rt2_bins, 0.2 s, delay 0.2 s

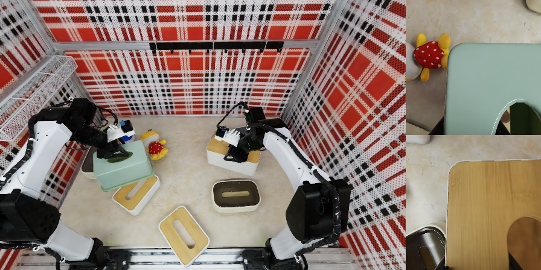R 345 -167 195, 18 52 -84, 92 -39 -4, 46. L 331 230 248, 18 -48 -86, -93 -37 1, 37. Camera -53 -65 795, 64 0 -77, -1 -100 -1

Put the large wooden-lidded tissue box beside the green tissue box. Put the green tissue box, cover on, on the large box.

0 127 151 125 127 126 146 255 128 128 127 128 128 129 255
